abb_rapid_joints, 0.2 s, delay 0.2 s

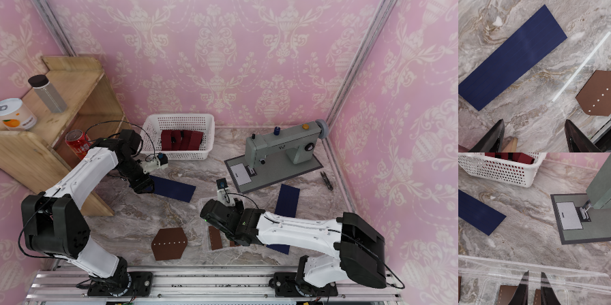R joints 68 80 50 -23 40 38, 226 -37 158, 76 18 -62, 26 -97 4, 14. L joints -6 93 77 -68 9 50, 304 252 155, 10 -17 -98, -82 -57 1, 65. Camera -128 -55 867, 63 0 -77, 0 -100 0
T_ROB_R: MoveAbsJ [67.6,79.5,49.7,-23.4,39.6,37.6], vmax, fine, tool0;
T_ROB_R: g_MoveTo 14.2;
T_ROB_L: MoveAbsJ [-5.5,92.9,77.3,-68.5,9.0,49.5], vmax, fine, tool0;
T_ROB_L: g_MoveTo 65.5;

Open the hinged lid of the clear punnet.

T_ROB_R: MoveAbsJ [67.1,80.4,49.9,-21.0,36.9,36.7], vmax, fine, tool0;
T_ROB_R: g_MoveTo 13.9;
T_ROB_L: g_MoveTo 65.6;
